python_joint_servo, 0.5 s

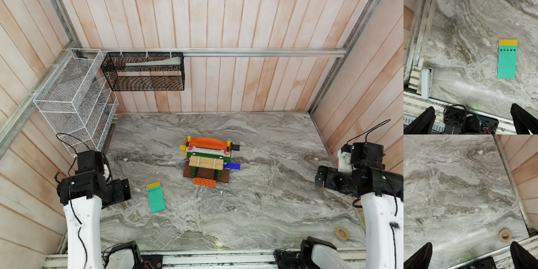R joints -18 55 69 -75 1 1, 198 -374 230, 44 -16 -89, -33 -94 0, 93. L joints 16 56 66 -82 -1 -2, 172 358 200, 28 9 -96, 31 -95 0, 91. Camera -123 71 887, 63 -2 -78, -2 -100 0
right.servo_j([-0.319, 0.963, 1.199, -1.311, 0.023, 0.016])
right.gripper.move(0.093)
left.servo_j([0.274, 0.980, 1.146, -1.431, -0.013, -0.034])
left.gripper.move(0.091)

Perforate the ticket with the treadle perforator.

right.gripper.move(0.094)
left.servo_j([0.265, 0.954, 1.198, -1.320, -0.015, -0.019])
